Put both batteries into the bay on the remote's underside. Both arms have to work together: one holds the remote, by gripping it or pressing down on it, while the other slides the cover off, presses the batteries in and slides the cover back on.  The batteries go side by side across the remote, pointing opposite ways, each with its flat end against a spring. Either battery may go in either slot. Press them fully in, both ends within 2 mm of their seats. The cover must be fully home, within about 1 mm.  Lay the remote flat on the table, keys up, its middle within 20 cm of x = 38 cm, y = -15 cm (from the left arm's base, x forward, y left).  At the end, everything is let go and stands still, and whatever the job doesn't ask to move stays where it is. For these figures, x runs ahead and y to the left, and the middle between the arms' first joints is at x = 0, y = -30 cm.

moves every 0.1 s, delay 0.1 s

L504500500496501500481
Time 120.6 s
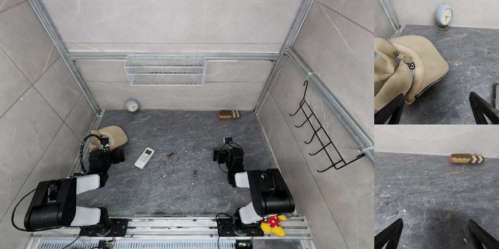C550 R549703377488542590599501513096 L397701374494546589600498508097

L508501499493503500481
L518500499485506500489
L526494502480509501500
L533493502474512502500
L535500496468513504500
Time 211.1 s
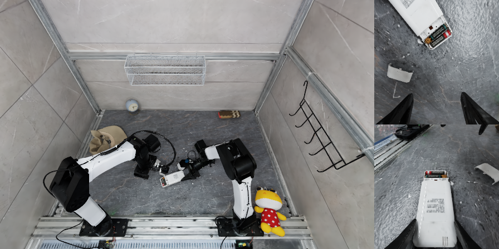C550 R489719342419550468464502593053 L449702340500600499482499402071

R499492501 L502494517500434499500
R498492502 L506494521501433499500
R498492503 L507494523501432499500
R497492503502500503490 L507494524502431499500
R497493504502500503490 L507494524502431499500
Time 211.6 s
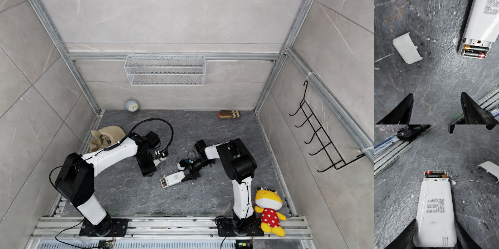C550 R490719341420550466465506593053 L449703344499600497556498417071

R497493504503500503490 L507494524502431499500
R497493504503500503490 L506494524502431500500
R497493504503500503490 L506494523502431500500
R496493504502500504490 L505495523502431500500
R496494503502500504490 L504495522502431500500
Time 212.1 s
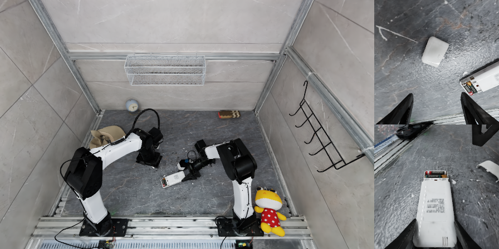C550 R490719341421552467465506593053 L452705351499600497598500482071

R496494503502500504490 L504495523502431500500
R496494503501500504490 L504495523502431501500
R497494502500500504490 L504498521501438501500
R497495500500500503490 L503501518501445501500
R498496500499500503490 L500506513501460501500
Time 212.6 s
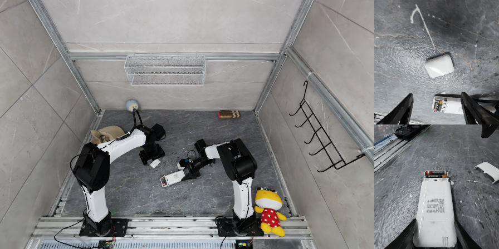C550 R490719342420551468465503594053 L455706357500600497583502555071

R498496500 L499510511502473500500
R499497499 L500508510503484500500
L499508508503491500500
L498506506502494500500
L498503505501496500500
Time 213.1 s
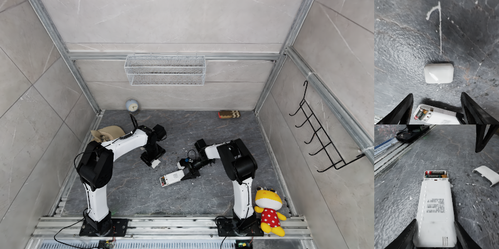C550 R489717342419549468465503593053 L455710358500600497566502575071

L498501505501497501500
L498500505
L498500505
L497499505
L498498505
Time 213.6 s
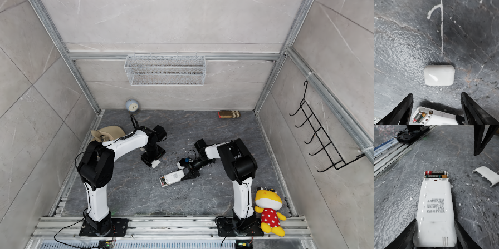C550 R489717342419549468465503593053 L455711358500600496565503576071

L498498505
L499498504
L500497504
L500497503
L501498503
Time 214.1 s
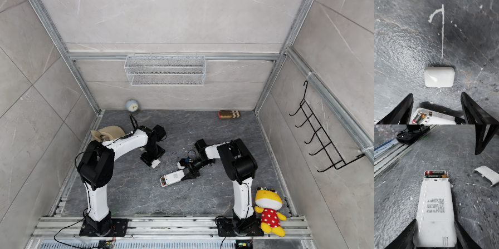C550 R489717342419549468465504593053 L454711359499600497563503577071

hold
hold
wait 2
L500503500
L500505500
L499512501
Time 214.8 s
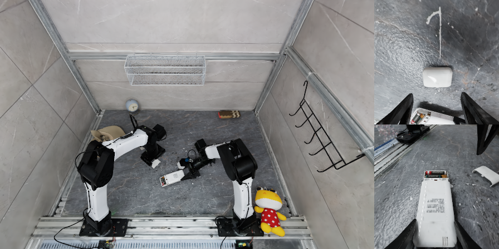C550 R489717342419549468465503593053 L454711360499600498563502577071

L499518502500501500500
L498524502
L497527500
L497524498499502500500
L498519498
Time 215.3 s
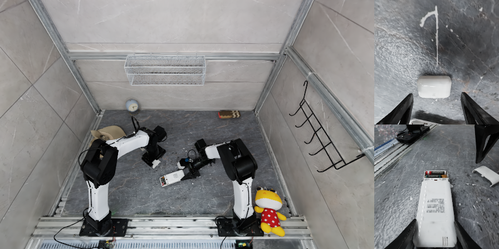C550 R489717342419549468465503593053 L455716361499600498563502578071

L498513497
L499510497
L498508496
L497507495
L497507494
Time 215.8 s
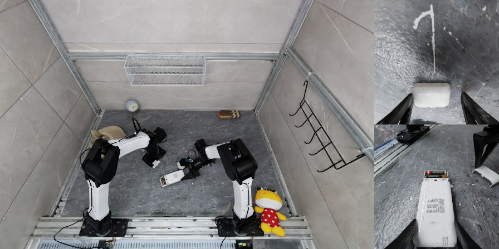C550 R489717342419549468465503593053 L455719362500600500563500578071

L497507493498502501500
L498505494
L499503496
hold
hold
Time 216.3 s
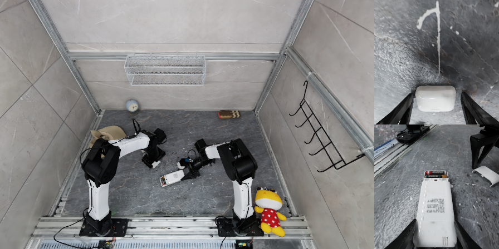C550 R489717342419549468465503593053 L454720361499600498564502577071

hold
hold
R500497500 L501500499500500500476
R500493500 L501500499500500500476
R500484499 L501500500500500500486
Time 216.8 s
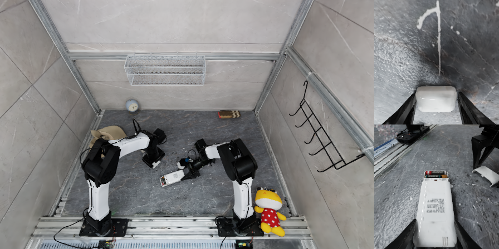C550 R489717342419549468465504593053 L454721361499600498564502576057

R500477499 L500500500500500500495
R500476497501503495490 L500500500500500500495
R499479496503505491490 L500500500500500500494
R500488493503509485490 L500496500500500500505
R501499489503511481490 L500492500
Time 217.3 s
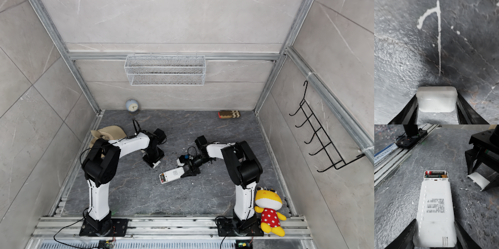C550 R489709343419552471468503595053 L454721361499600498564502576053

R501507487503515480490 L500483500
R502509491505518481490 L501474501
R502508496507522484490 L501471502
R501505501509524488490 L502471504
R499504504510527492490 L501475503
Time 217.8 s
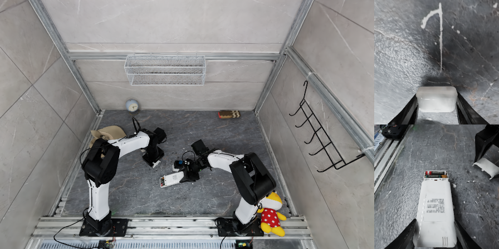C550 R489709336429568484484506598053 L453718361498600496564504576053

R498502506511529495490 L501479502
R497499508512530499490 L502480503503500498500
R496496511513532503490 L503480505504500498500
R495493513513533508490 L503480505504500497500
R495490515513534512490 L503480505504500497500
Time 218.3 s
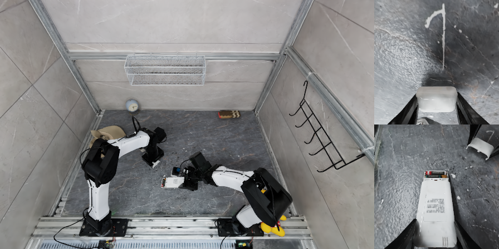C550 R490712330433574508512499599053 L453717360498600495564505576053

R495489516512535517490 L503482505504500498500
R496487517511536520490 L502489503
R496485517510536523490 L501497501
R496482517509535526490 L499503499
R496486519509530524490 L499503499
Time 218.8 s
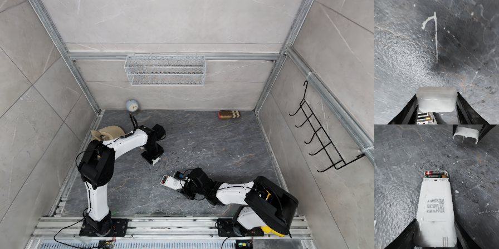C550 R489715327432565534543498590053 L454712361500600499564501576053

R494490520508525521490 L499503500
R496494521508519516490 L499503500
R499498517506514512490 L500503500
R502501514505510508490 L503503498
R503503510504508505490 L505503496
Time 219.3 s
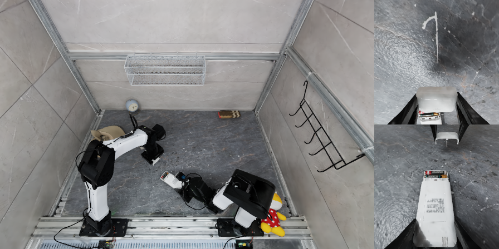C550 R487719330431554548559503581053 L454712361500600499564501576053

R506506506503507502490 L515505488
R509509504502506499490 L524507480500499502500
R512511502500506497490 L523511480
R514514500499506495490 L517516483
R515514499498506495490 L505516491500497502500
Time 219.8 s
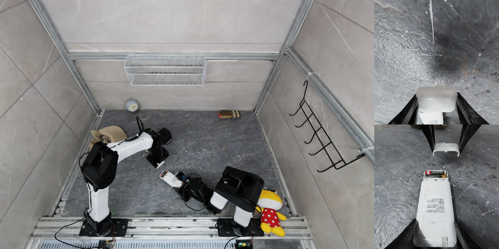C550 R486719331430551550560504580053 L462712356499600499567501574053

R515515499498506494490 L498515497500496502500
R515515499498506494490 L497513499500497502500
R515515499498506494490 L497511499
R515515499498506494490 L497511499
R515515499499506494490 L497511498
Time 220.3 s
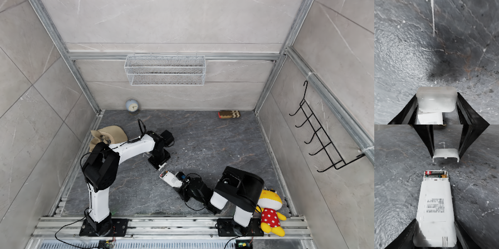C550 R486719331430551550560504580053 L463714355499600500566501576053

R515515499499505494490 L497511497
R515514500498505494490 L497510497
R514514499498504494490 L498507499
R511514498497502494490 L499504500
R510514497497502495490
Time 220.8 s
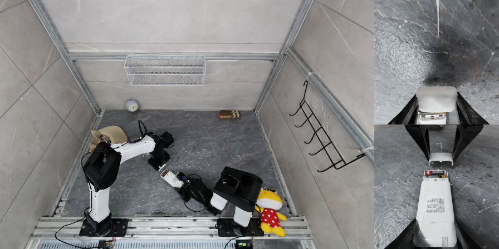C550 R487719332432550553562503578053 L462716354497600499564502576053

R509514496497501495490
R509514496497501495490
R509513496496501495490
R509513496496501495490
R509513496496501494490
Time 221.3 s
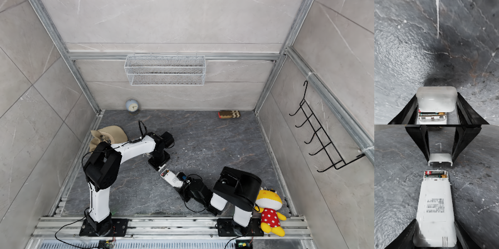C550 R487719332432549554563502578053 L462716354497600499564502576053

R508512496497501495490
R508512497497501495490
R508512497497501495490
R508512497496500495490
R508512496496500495490
R508512496496500495490
R508512496496500495490
R508512496496500495490
R508512496496500495490
R508512496496500495490
R508512496497500495490 L500500499
R508512496497500495490 L500501498500499500500
R508512496496500495490 L500502495499498501500
R508512496496500495490 L499503492499497502500
R508512496496500495490 L499504490499497502500
R508512496496500495490 L499504490
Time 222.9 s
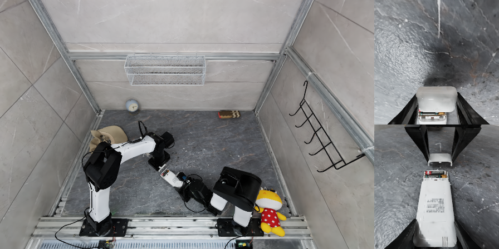C550 R487719332432549554563502578053 L462717354497600499563503577053

R508512496496500495490 L499503492
R508512496496500495490 L499501495
R508512496496500495490 L499500497
R508512496496500495490 L499500497
R508512496496500495490 L499499498
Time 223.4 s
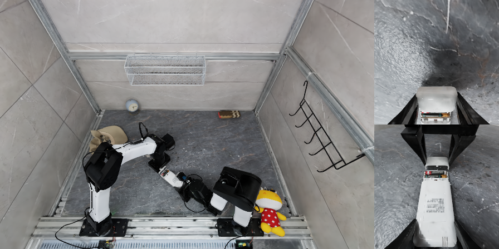C550 R487719332432549554563502578053 L462718352496600498562504578053

R508512496496500495490 L499499498
R508512496496500495490 L500498498
R508512496496500495490 L500498499
R508512496497500495490 L501497500
R508512496496500495490 L500497500
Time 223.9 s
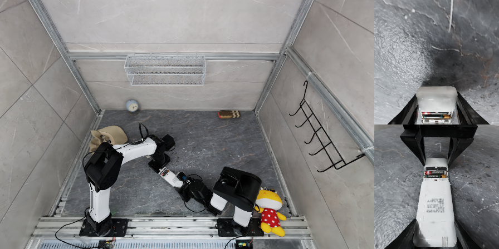C550 R487719332432550554563502578053 L462718352495600498562505578053

R508512496496500495490 L500497501
R508512496496500495490 L500497501
R508512496496500495490 L501497501
R508512496496500495490 L501497501
R508512496496500495490
R508512496496500495490
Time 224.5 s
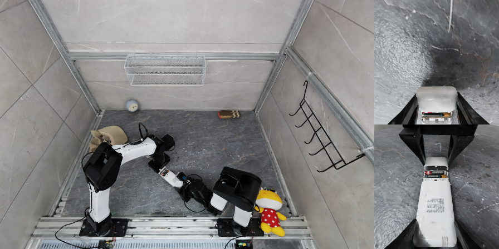C550 R487719332432550554563502578053 L462718352496600498562504578053

R508512496496500495490
R508512496496500495490 L501500500
R508512496497500495490 L501499499499500501500
R508512496496500495490 L502499497
R508512496496500495490 L503499496498500502500
R508512496496500495490 L504499496
R508512496497500495490 L504500497
R508512496496500495490 L503501498
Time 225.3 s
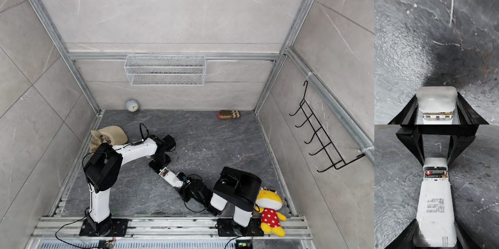C550 R487719332432550554563502578053 L463717350495600498562505578053

R508512496496500495490 L501502499
R508512496496500495490 L500502500
R508512496496500495490 L500502500
R508512496497500495490 L500502500
R508512496497500495490 L500503500
R508512496496500495490 L500503500
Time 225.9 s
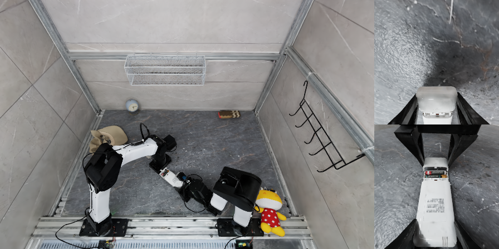C550 R487719332432550554563502578053 L464717350495600498562505578053

R508512496496500495490 L499504499
R508512496496500495490 L499505499
R508512496496500495490 L499504499
R508512496496500495490 L500502500
R508512496496500495490
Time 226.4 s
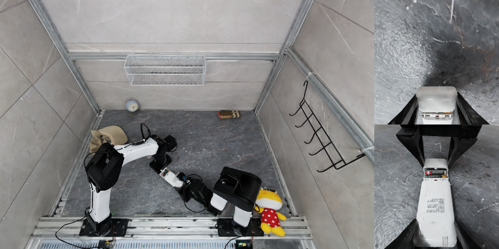C550 R487719332432550554563502578053 L464718350494600497562506578053

R508512496497500495490
R508512496496500495490
R508512496496500495490
R508512496496500495490 L501500499
R508512496497500495490 L502501499
R508512496497500495490 L503502498501500499500
R508512496497500495490 L505504497502501498500
R508511496497500495490 L505506497
R508512496496500495490 L505507496
R508512496496500495490 L504507495
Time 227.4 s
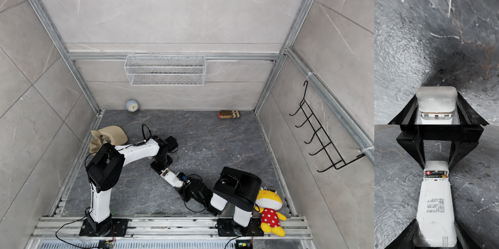C550 R487719332432550554563502578053 L465718349495600498563505578053

R508512496496500495490 L504507495
R507511496496500495490 L504507495
R507511496497500495490 L505507494
R507512496496500495490 L506507492
R507512496497500495490 L507506492
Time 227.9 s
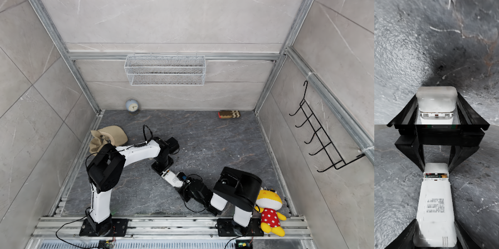C550 R487719332432550554563502578053 L466719348494600499563505578053

R507512496496500495490 L507505491
R507512496497500495490 L509505490
R507512496496500495490 L510504489497499497500
R507512496496500496490 L511504489496499495500
R507511496496500496490 L512504490495499493500
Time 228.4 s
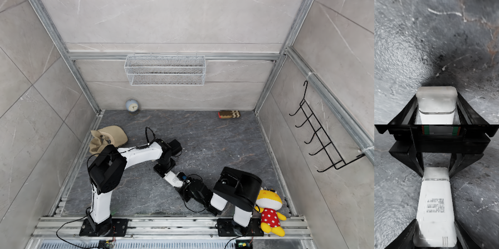C550 R487719332432550554563502577053 L469719346494600499563504578053

R507512496496500495490 L514503488494499492500
R507512496496500495490 L514503488494500492500
R507512496496500495490 L514503488494500492500
R507511496497500496490 L513503489494500493500
R507512496497500495490 L512503489494500493500
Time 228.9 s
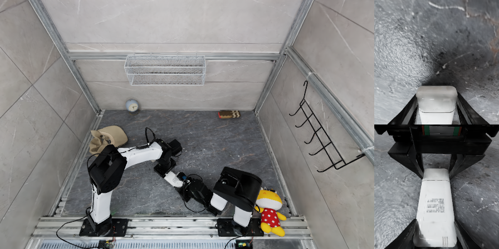C550 R487719332432550554563502577053 L470719346496600498562504578053

R507511496497500495490 L512503489494500493500
R507511496497500495490 L512503489495500493500
R507512496497500495490 L512503489495500493500
R507512496497500495490 L511503489495500494500
R507512496497500495490 L510503489495500494500
R506512496497499495490 L509503489495500494500
R506511496497499495490 L509503489495500494500
R506511496497499495490 L509503489495500494500
R506511496497500495490 L509503489495500495500
R506511496497500495490 L509503490495500495500
R506511496497500495490 L509503490495500495500
R506511496497500495490 L509503490495500495500
R506511496497500495490 L509503490495500495500
R506511496497500495490 L509503490495500495500
R506511496497500495490 L508503490495500495500
R506511496497500495490 L508503490495500495500
R505509496497499497490 L506500493496500496500
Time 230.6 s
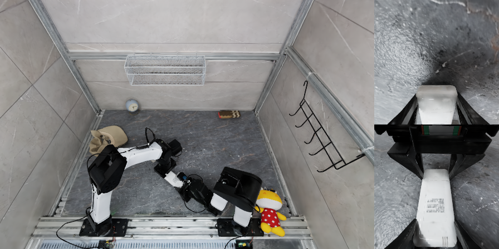C550 R487719332432550554563502577053 L470719345497600497562504578053

R504506496497499499490 L503497497498500498500
R503502496498499501490 L500493502500500500500
R502499496498499504490 L495489508502500502500
R502499496498499503490 L495488509503500503500
R500499497498499503490 L494488511504500503500
R499499498498499503490 L492487512505500504525
R498499498498499503490 L492487512505500504525
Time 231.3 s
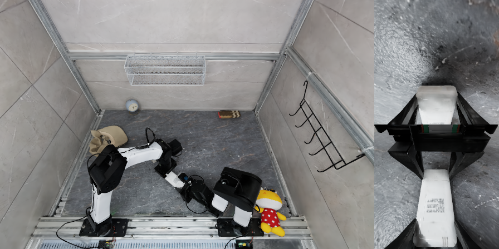C550 R488719331432549554564503577053 L472719345499600495562504578057

R498499498498499502490 L491481513505500505517
R498500498 L489477514506500506500
R498498498499498502490 L488461514506500506500
R497497499499498503490 L486449512506500506500
R497491500501499504490 L485435512507500504500
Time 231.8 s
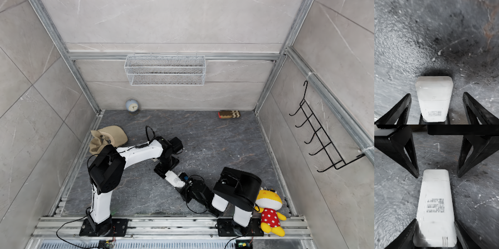C550 R489719331432549554564504577053 L474714345501600494562504578077

R496486500503499506490 L483426511508499501500
R497475499506499508490 L480430513510497494517
R498464499508499510490 L478438514512496487517
R496451501507500511490 L475450518514494481509
R491438507506500514490 L477460520516495477500
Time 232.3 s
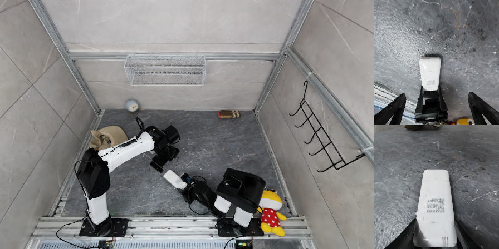C550 R492719329432550554564505576053 L474693346514599498559493580093

R484432520501504525490 L484465524520496474500
R481435531494508533490 L491465527523498472500
R478444542486510542490 L494462531527499471500
R474441548482511550490 L495458533530500471500
R470433550482511557490 L496460534533500472500
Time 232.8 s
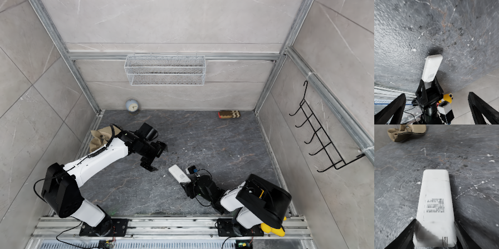C550 R496715335434551555574529561053 L468685348547588511546465581093

R466420551485510562490 L497461534536501473500
R467410544486509563490 L497469532538501473500
R470402537486508564490 L498473532541502474500
R473394530486506563490 L498475532543502474500
R476391527486505563490 L499471534547503475500
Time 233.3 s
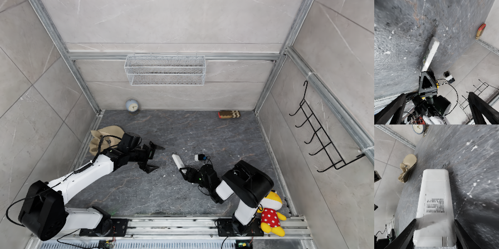C550 R493710348426538556555582516053 L467685351573562528530434569093

R480395524490503556490 L499465535550503476500
R482397520495501550490 L498462534553503476500
R484406515505499539490 L498463533553503479500
R485413512514498529490 L497463530553503481500
R487420510520497522490 L502459530548501484500
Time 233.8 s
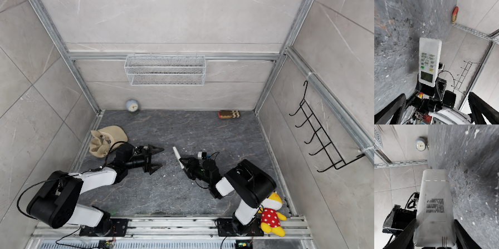C550 R491700353421526556515596478053 L468690355588530536514410542093

R488423510524497519490 L506456529544499487500
R488424510526497517490 L507455527536496490500
R488424510527498516490 L507455525529493493500
R490429509526498515490 L503457524524492494500
R494442505522499512490 L498463524520491495500
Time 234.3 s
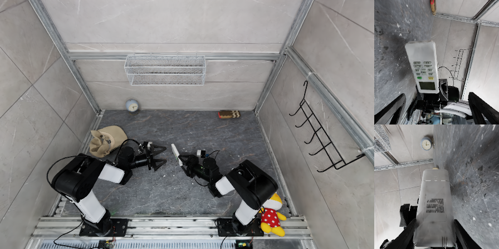C550 R489693354419517556507598480053 L472688358594511533505402518093

R497460501517499509490 L493470525517489496500
R498473500512499506490 L493474524515489497500
R499479500509500505490 L492474524514489497500
R500484500507500504490 L492474524514489497500
R500487500505500503490 L493477521513490498500
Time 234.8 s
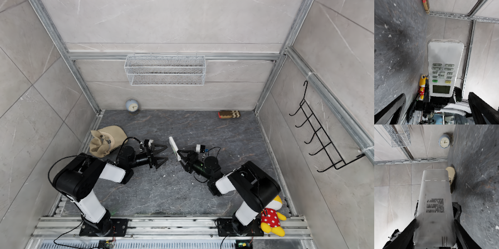C550 R488683355418504557501600493053 L473685359594507534503401512093

R501492501503500503490 L493483517510491498500
R500496500 L494489511506493499500
L496493506503496499500
L498496503
R500504500 L499497501
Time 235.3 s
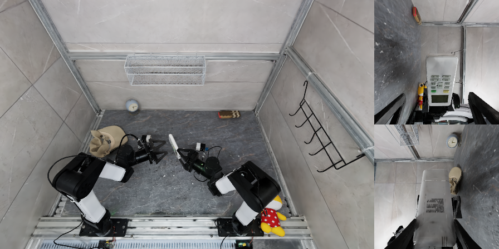C550 R488679355418499557497600498053 L472681364591502542501400503093

R500505500 L500498500
R500504500 L501498499
R500504500 L501499498
R500504500
R500504500
R500504500
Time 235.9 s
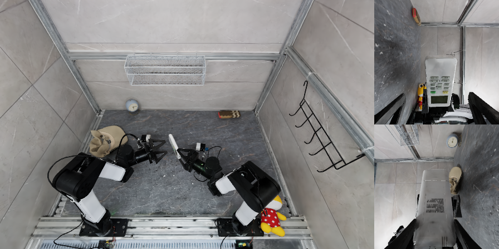C550 R487679355418498557497600498053 L472681364591502542501400502093

R500504500 L503499500
R500504500 L507498501500500501500
R500504500 L515498505500500502500
R500504500 L522498507500500503500
R500504500 L525502508498501504500
R500503500 L523508509496500505500
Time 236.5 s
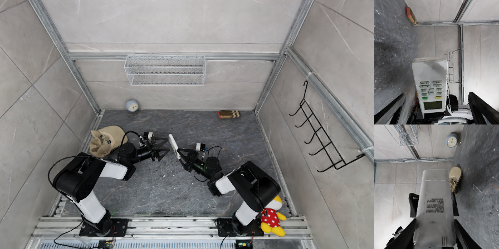C550 R487680355418499557497600497053 L476676365591499541500400498093

L517514508495499506479
L513518507494499505479
L509519504494499505487
R499501499 L507515504496500503500
R498501498 L506515502496501503500
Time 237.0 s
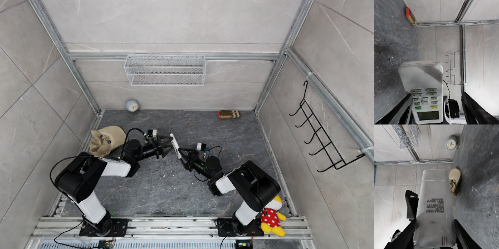C550 R488680357419499558497600497053 L481676368591502542503400499073

R498501498 L506514501496501503500
R498500498 L506513501496501503500
R498500498 L506513501497501502500
R498499497 L505512500497501502500
R497497497 L504510499
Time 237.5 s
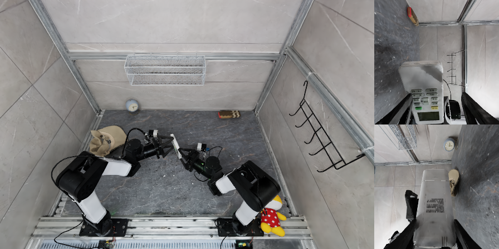C550 R489681357419501559498600495053 L481677368591504542504400500072

R497494496503498501490 L502505498
R497493496503498501490 L502503499
R497493495503498501490 L501503499
R497493496503498501490 L501503499
R497493496503498501490 L501503499
R497493496503498501490 L501503499
R497493496503498501490 L501503499
R497493496502498502490 L501503499
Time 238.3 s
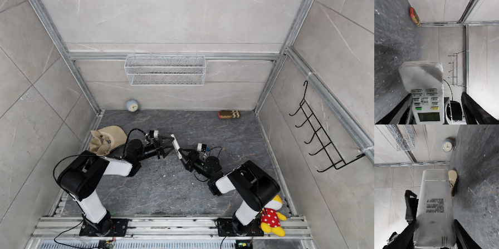C550 R489682357420503559499600495053 L482678369591505542505400501072

R497493496502498502490 L501503499
R497493496502498502490 L501503499
R497493496502498502490 L501503499
R497494496502498502490 L501502498
R497494496502498502490 L501502499
R497494496502498502490 L501502499
R497493496502498502490 L501501499
R497494497502498502490
R497494497502498502490
R498493497502498502490
R498493497502498502490
R498494497502498502490
R498494497502498502490
R498494497502498502490
R497494497502498501490
R497494497502498501490
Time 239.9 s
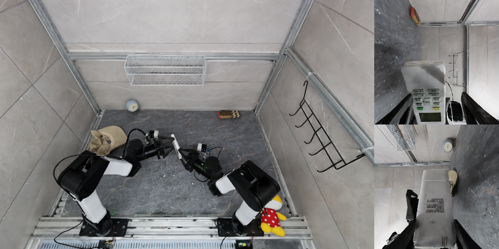C550 R489682357420502560499600496053 L482679369591505542505400501072

R498495497501498501490 L501502499
R498495497501498501490 L501502499
R497495497501498501490 L501502498
R498495497501498501490 L501502498499501500500
R498495497501498501490 L501502498
R497495497501498501490 L501502498
R497495497501498501490 L501502498
R498495497501498501490 L501502498
R497495497501498501490 L501502498
R498495497501498501490 L501502498
R498495497501498501490 L501502498
R498495497501498501490 L501502498
R498495497501498501490 L501502498
R498495497501498501490 L501502498
R498495497501498501490 L501502498
R498495497501498501490 L501502498
R498495497 L501502498
R498496497 L501502498
R497497497 L501502498
R497497497 L501502498
R498497497 L501502498
R498497497 L501502498
R498497497 L501502498
R498497497 L501502498
R498497497 L501502498
R497498497 L501502498
R497498497 L501502498
R498498497 L501502498
R498498497 L503502498
R498498497 L506503498
R497498497 L508504498
R497497497 L510504499
R496496497501497501490 L509503498
